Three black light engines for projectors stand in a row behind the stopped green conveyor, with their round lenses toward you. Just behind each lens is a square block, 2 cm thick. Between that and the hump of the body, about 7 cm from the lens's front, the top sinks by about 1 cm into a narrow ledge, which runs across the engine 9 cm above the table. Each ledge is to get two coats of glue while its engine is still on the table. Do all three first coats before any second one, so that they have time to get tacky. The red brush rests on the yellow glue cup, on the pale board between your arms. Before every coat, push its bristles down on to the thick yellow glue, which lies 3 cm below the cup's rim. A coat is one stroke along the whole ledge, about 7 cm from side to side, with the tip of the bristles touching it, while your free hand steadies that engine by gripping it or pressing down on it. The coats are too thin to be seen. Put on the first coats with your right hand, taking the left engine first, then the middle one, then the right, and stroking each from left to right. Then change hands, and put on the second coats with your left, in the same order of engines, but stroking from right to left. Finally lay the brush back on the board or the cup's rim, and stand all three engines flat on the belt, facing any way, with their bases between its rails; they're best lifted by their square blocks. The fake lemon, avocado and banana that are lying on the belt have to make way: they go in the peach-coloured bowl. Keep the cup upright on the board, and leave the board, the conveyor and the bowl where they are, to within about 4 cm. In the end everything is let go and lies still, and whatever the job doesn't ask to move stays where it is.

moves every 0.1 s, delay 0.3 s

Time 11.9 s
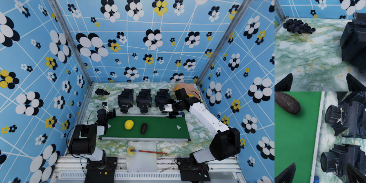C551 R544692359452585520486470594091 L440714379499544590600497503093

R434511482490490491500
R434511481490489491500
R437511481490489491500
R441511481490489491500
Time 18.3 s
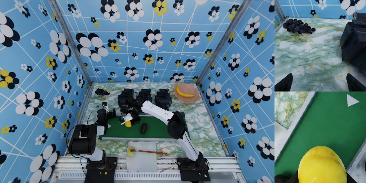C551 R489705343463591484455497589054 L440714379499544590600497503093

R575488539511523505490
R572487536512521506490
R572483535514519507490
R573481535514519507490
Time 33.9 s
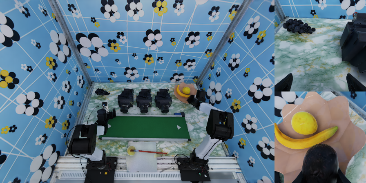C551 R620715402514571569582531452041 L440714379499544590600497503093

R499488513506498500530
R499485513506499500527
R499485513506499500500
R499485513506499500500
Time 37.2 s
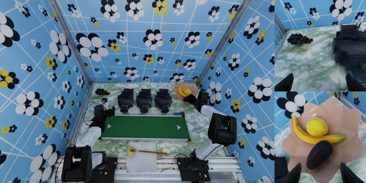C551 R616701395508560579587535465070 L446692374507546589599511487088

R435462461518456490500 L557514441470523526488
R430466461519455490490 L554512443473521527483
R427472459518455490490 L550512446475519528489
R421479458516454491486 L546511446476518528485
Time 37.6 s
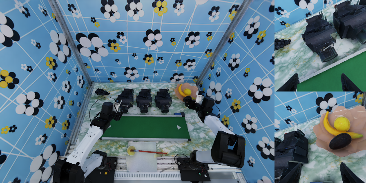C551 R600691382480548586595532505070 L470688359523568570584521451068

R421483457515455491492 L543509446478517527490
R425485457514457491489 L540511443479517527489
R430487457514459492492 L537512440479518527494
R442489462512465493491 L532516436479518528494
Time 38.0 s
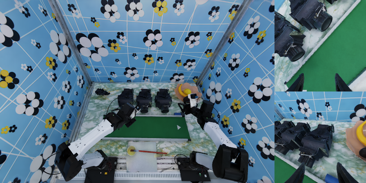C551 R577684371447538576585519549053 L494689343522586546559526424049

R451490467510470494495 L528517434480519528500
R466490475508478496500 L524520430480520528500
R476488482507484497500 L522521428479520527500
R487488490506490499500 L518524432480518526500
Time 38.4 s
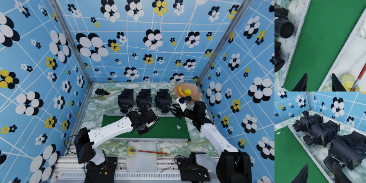C551 R557683360425535556561507579042 L513692324511596526531522408040

R493488494504494499500 L514527436481517525500
R496489496503496500500 L503532453485512521500
R497489497502497500500 L494535467489508518500
R497489497502497501500 L485529482493504513500
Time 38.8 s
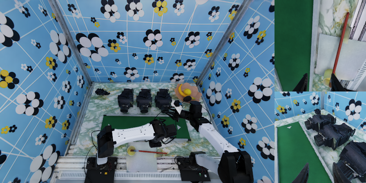C551 R552683357420535548552501586042 L528700304496599510505510401040

R498489497 L484524491495502510500
R498490498 L484517495497501509500
R499493498 L486510496497501508500
R500496498 L486507496498501508500
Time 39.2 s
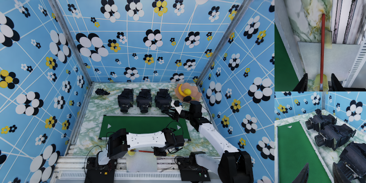C551 R551681356419535547550500586042 L530709296488599504498503400040

R500498498 L484506496497501508500
L483506497498500509500
L482506497497500509500
L483505497498500509500
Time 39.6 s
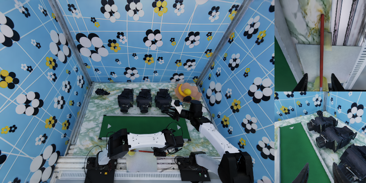C551 R551680356418534546549500587042 L530710296489599503497503400040

L485503497498500507500
L490501498499500505500
L494500499
L498499499
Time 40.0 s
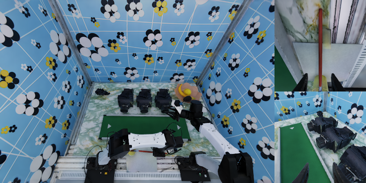C551 R551680356418534546549500587042 L527712296484599502497501400040

hold
hold
hold
hold
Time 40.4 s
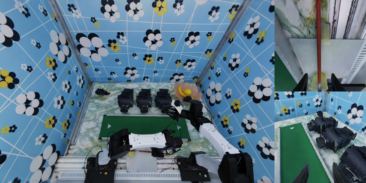C551 R551680356418534546549500587042 L526712295481598501497501400040

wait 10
L499506501500500502500
L497512502501500504500
L492523503501501508500
L487532503502501512500
L485534503501500513500
L483533503501500513500
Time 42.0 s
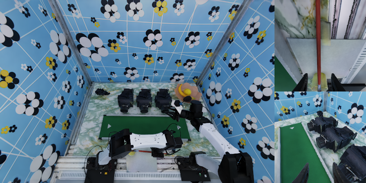C551 R551680356418534546549500587042 L525715295477597501497500400040

L485524504501500510500
L487516504502500508500
L490509504502500505500
L492506504502500504500
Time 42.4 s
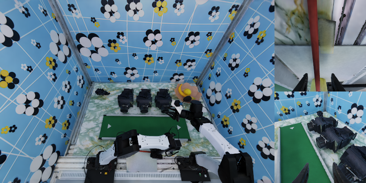C551 R551680356418534546549500587042 L522725295466594500497498400040

L492504504502500503500
L492503504502500503500
L492503504502500503500
L492503504502500503500
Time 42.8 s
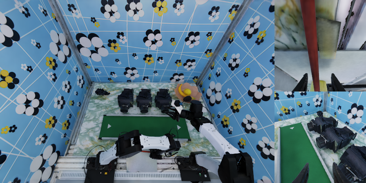C551 R551680356418534546549500587042 L522726295464593500496498400040

L493502504502500503500
L496501503
L497500502
L498500501
L498500501
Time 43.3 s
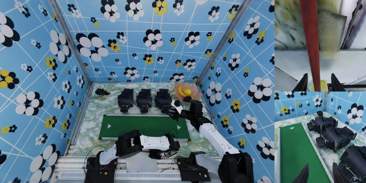C551 R551680356418534546549500587042 L520727295462593501496500400040

hold
hold
hold
L499499499500500500460
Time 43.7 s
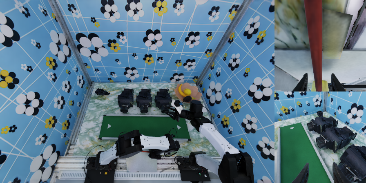C551 R551680356418534546549500587042 L520727296462592502496500400040

L500500499500500500460
L500500499500500500482
L500500499500500500493
L500500499500500500493
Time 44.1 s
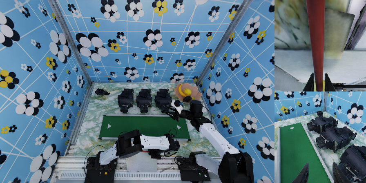C551 R551680356418534546549499587042 L520727296462592502496500400008

L500500499500500500493
L500491500500500497493
L500482500501500494493
L500464500502500488493
L503447500503500482493
L507435506503500473493
L507433511504500468493
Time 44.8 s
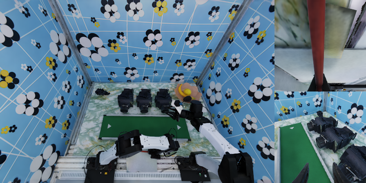C551 R551680356418534546549499587042 L518726296462593502497501400008

L506445521503499463493
L510456530503500458493
L515463535502501454493
L522462536503503451493
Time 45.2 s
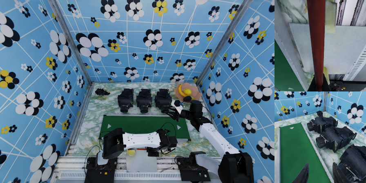C551 R551680356418534546549499587042 L517706298487599505500505400008

R495499496500497501500 L529458536504504448493
R489499492500493501500 L533453536506505446493
R480498485500487503500 L534449537507506445493
R472497478500482504500 L534444537508506444493
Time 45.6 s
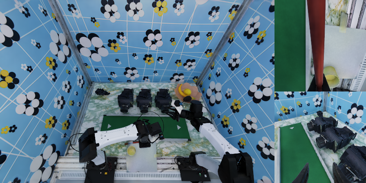C551 R551680356418534546549499587042 L512700310522597506509504400008

R469495474501478505500 L533439537510507443493
R468492472502477506500 L532434537512507442493
R468491472502476506500 L531430535514507442493
R468489472502476507500 L529425534516507444493
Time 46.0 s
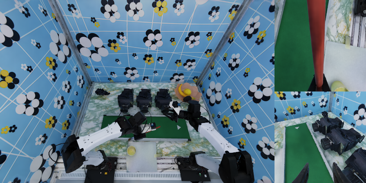C551 R545680352413532536538501592042 L513694321558581508517498401008

R469487474503476507500 L526425528516507449493
R471485475503477507500 L521424524517507454493
R477485479503481507500 L518432516517507462493
R482487483503485506500 L514441510516507469493
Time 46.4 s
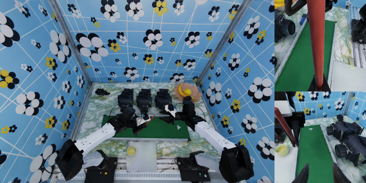C551 R535681344406529517518503598042 L517688332585552513520491402008

R489489488502489505500 L511449504515507477493
R493490493502492504500 L508454501515506482493
R496490496502494503500 L506460500514505486493
R496490496502495503500 L505465499513505488493
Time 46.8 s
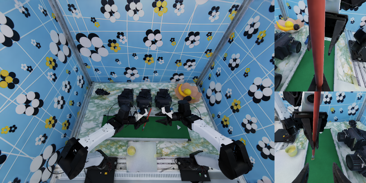C551 R530680339403525504504502600042 L520680337594530514518489402008

R497491496501496502500 L504468499513504490493
R497492496500496502500 L504470499512504490493
R497493497500497502500 L503472500512503491493
R498497497 L502475500511502492493
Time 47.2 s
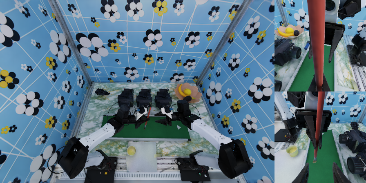C551 R529679339403524502502500600042 L521677337596525513516491402008

R499501497 L501480501509501494493
L501484501507501496493
L500490501504500497493
L500494501
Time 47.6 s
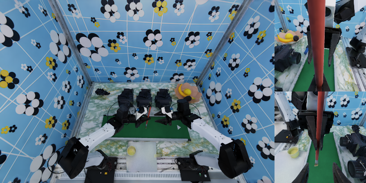C551 R528677338402522500499499600042 L521673337597519512513496401008

L500497501
hold
hold
hold
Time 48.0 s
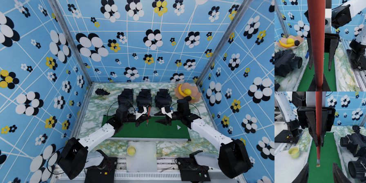C551 R528677338402522499499499600042 L521670337598516512512499401008

hold
hold
hold
R495502500
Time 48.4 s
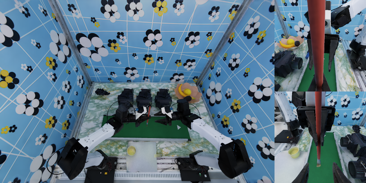C551 R528677338402522499499500600042 L521670337598516512512499401008

R489502499501502500500
R477503499502504500500
R469504501503507500500
R469501506503506500500
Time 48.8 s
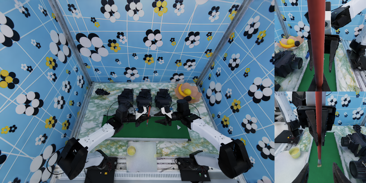C551 R527677337402522498498501600042 L521670337598516512512499401008

R472499511502505500500
R480499515502504500500
R484496514502503500500
R490489514505503501500
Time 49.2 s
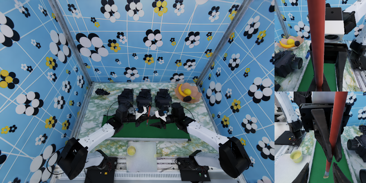C551 R517681333403523496497503600042 L521670337598516512512499401008

R494487512506503502500
R497488511506503502500
R497490510505503501500
R497491510505503501500
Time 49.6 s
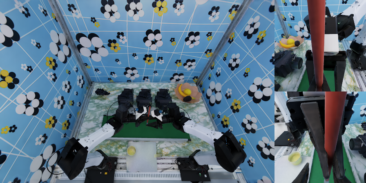C551 R514682334403524496497505600042 L521670337598516512512499401008

R497490509505503501500
R498492508504502501500
R499495505503501501500
R500497503
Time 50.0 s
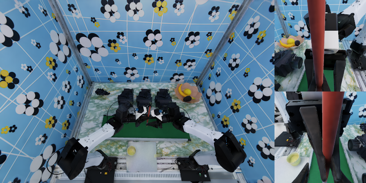C551 R514681336403524498498503600042 L521671337598516512513499401008

hold
hold
hold
R500500501500500500460
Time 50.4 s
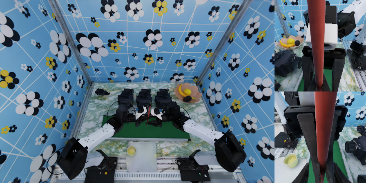C551 R513680337403523499499501600042 L521671337598516512513499401008

R500501500500500500460
R500500500500500500481
R500500500499500500492
R500500500499500500492
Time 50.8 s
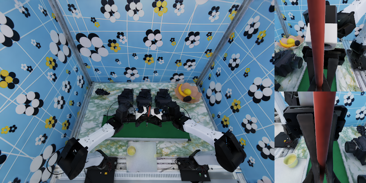C551 R513680337403523499499500600008 L521671337598516513513499401008

R500500500499500500492
L501500500501500500528
L501500500501500500528
L501500500501500500521
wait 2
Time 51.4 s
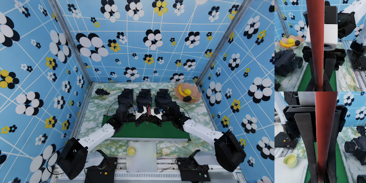C551 R513680337403523499499501600008 L521670337598516513513499401034

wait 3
L491499500500498500500
L481497500500495500500
L460497505497489501500
L442501511493483502500
R495499491500501500492 L443515532483481505494
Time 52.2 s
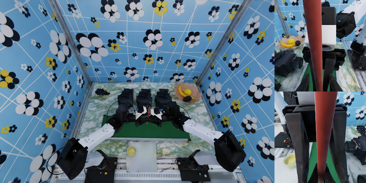C551 R513680337403523499499501600008 L520669337598515514514500401034

R490497484500502500492 L453529548474483506494
R477493466501505499492 L465539560467486506491
R469490452501508499492 L468536565466487505494
R463488443501511498492 L468531562467487504491
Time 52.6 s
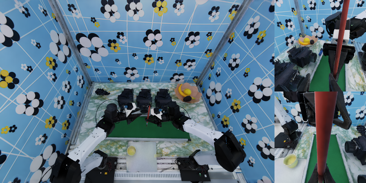C551 R512679336403523499499502600008 L502667348592517535536498407029

R461487446500516498492 L469523561469487502494
R462491453499520498492 L469526561468487502492
R463494459499522498492 L468531560466485502494
R471503476500522499492 L466534560465484503493
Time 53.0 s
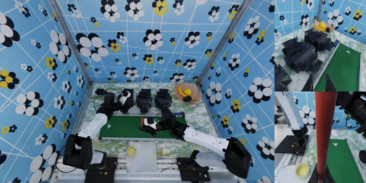C551 R498674313403524497497500600008 L492677374583536543553474419018

R477512490501520500492 L464534559465483503500
R488524506501517501492 L464534557465482504500
R495528511502514503492 L465536552465482504500
R500523510502509504492 L471539537467484504492
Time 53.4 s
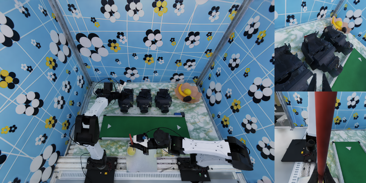C551 R487677295405529505506502600008 L482683398574550544566458438008

R500516506502506505492 L477542523470487504492
R499502504502504506492 L484542504475491504500
R499496503502503506492 L490537494480494504500
R500495502502502505492 L493527488485496502500
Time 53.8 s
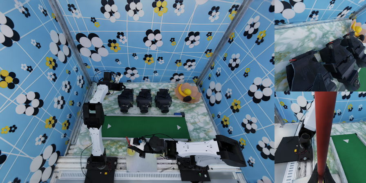C551 R486687298406532514515501599008 L474690418564564542576450459000

R501497501501502503492 L495516490489497501500
R502500501501502502492 L497510493492497499500
R502501501 L498509494493498499500
R502501500 L498509495494498499500
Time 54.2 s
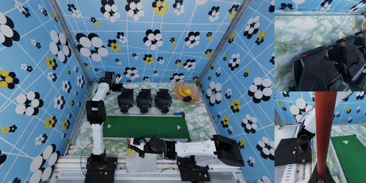C551 R485686298405528515516501599008 L472698418560571537580449467000

L499509495494498498500
L499508495494498499500
L499507496496499499500
L499505497497499499500
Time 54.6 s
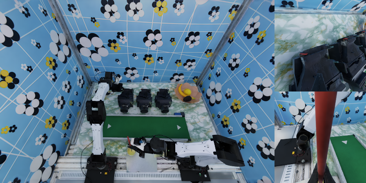C551 R486687298405528517517500598008 L472698418560572536580449469000

L499502499
hold
hold
hold
